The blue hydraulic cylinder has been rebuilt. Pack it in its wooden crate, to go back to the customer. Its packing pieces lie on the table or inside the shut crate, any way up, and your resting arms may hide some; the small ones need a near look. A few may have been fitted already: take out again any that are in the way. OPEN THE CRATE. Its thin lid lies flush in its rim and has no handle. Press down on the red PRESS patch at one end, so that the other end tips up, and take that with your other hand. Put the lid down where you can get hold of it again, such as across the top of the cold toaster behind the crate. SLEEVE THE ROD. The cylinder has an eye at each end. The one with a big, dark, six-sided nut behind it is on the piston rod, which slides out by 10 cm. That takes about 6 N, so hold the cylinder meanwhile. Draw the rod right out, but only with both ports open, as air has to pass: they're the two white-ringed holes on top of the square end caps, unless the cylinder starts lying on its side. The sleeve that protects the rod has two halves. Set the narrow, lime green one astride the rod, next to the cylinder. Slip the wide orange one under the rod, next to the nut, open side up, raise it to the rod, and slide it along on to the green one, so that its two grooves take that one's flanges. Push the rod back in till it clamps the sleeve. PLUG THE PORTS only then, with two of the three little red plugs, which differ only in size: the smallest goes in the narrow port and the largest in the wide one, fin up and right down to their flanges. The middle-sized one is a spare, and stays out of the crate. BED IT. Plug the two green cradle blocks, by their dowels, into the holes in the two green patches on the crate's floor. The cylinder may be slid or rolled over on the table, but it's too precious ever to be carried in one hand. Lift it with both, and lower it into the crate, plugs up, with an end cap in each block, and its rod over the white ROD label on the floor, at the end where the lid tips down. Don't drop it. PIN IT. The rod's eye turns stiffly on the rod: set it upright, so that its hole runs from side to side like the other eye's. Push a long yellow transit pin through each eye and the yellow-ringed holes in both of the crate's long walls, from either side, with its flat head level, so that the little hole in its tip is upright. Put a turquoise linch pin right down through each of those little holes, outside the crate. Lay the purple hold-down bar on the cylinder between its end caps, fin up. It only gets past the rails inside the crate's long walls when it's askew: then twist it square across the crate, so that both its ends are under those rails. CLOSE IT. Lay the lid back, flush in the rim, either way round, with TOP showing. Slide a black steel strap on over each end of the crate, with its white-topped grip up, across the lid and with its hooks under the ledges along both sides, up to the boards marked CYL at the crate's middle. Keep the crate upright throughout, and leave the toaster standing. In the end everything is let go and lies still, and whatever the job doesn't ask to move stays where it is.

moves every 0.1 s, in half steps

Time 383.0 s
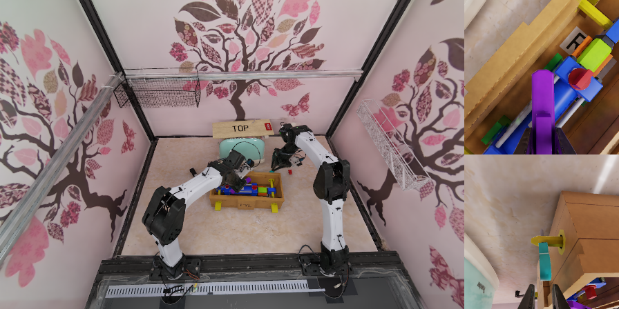C550 R551693386461592491510494401016 L511693364536589529564498424019

L500516503
L499516504
L499516504
L499512504
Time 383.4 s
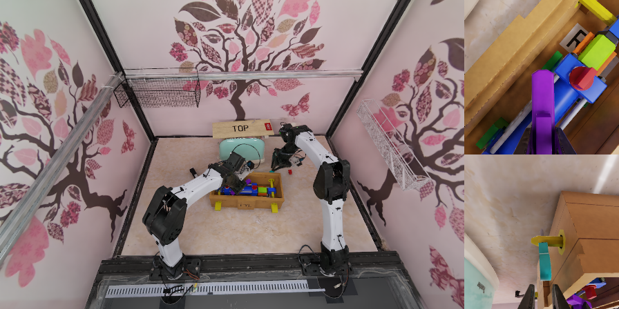C550 R551693386461592491510494401016 L512695363536589529564499423019

L499512504
L499514504
L497514503
L497510503
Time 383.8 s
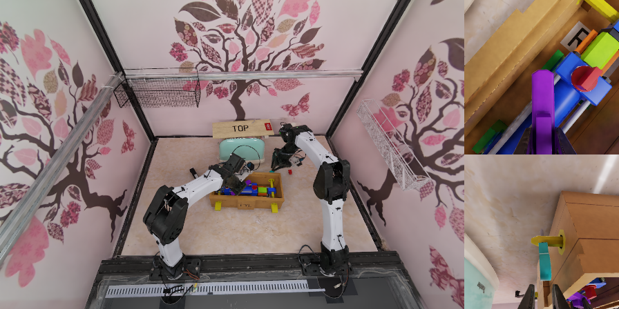C550 R551693386461592491510494401016 L512697363537588529564499423019

L498504506
L498500506
L497502503
L497500503
L497500503
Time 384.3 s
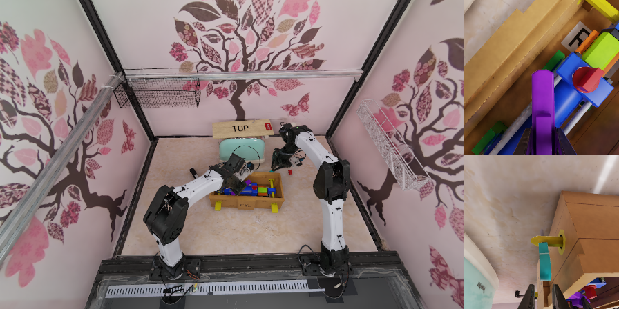C550 R551693386461592491510494401016 L512698364536588529564499423019

L497500503
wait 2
L499500502500484500490
L499500502501468498490
L497502503500454497490
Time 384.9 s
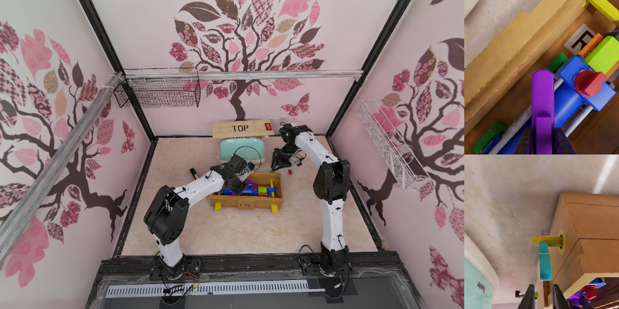C550 R551693386461592491510494401016 L513698364534588533569500427019

L493502502501444496490
L487500503500440497490
L483500501500436497490
L477500502498434499490
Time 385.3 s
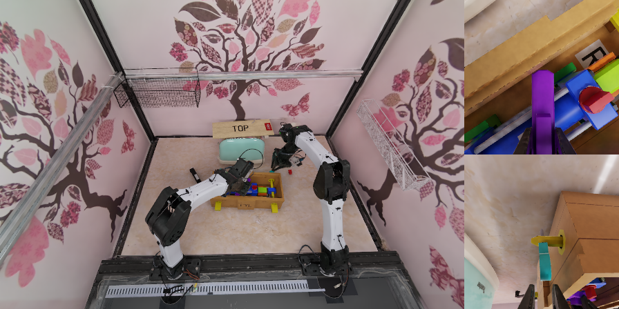C550 R551693386461592491510494401016 L514698364528587540582500443019

L477500502498434499490
L479500500498434499490
L480500502498434499490
L479500503497432500490
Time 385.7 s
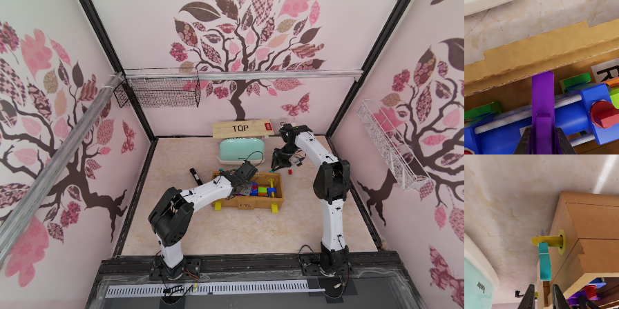C550 R551693386461592491510494401016 L513698364515587548596499472019

L482500500497434500490
L483500499497450500490
L481500497497466500490
L478500498499478502490
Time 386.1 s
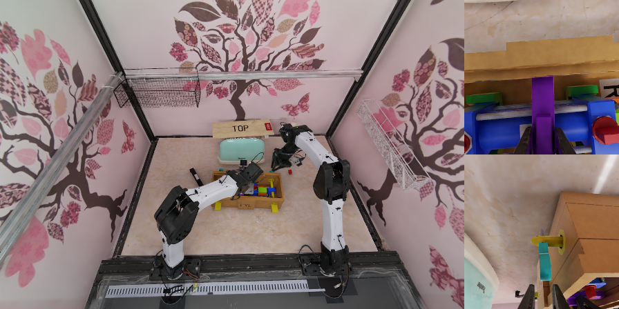C550 R551693386461592491510494401016 L513698365506587549600498491019

L481500497497486503490
L484500497498490506490
L484500497498492506490
L486500498499494504490
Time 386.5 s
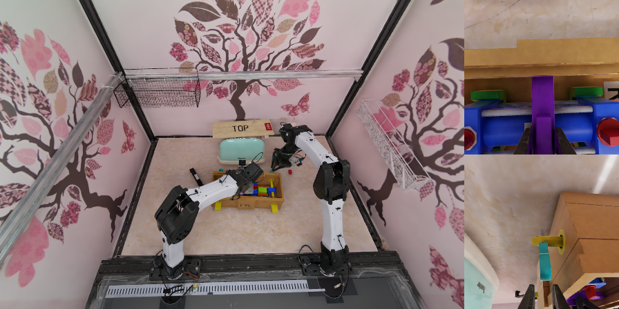C550 R551693386461592491510494401016 L511698365504587549600498495019

L491500498
L496500499
hold
hold
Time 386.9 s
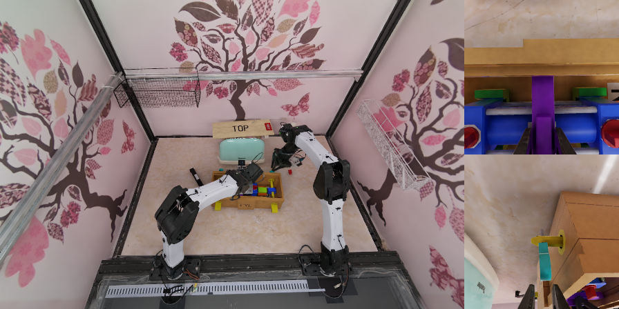C550 R551693386461592491510494401016 L511698365502587549600499497019

hold
hold
L500498500500500500520
L500498500500500500520
L502498501500500500516
